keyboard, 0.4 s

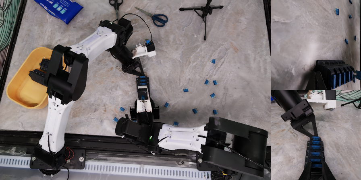R 10 785 232, -2 40 92, 100 -5 4, 17. L 1 826 335, 59 69 -41, 13 -58 -80, 0. Camera 845, -3 95 31, 100 3 0

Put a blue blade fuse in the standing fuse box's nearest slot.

R> f1 x15
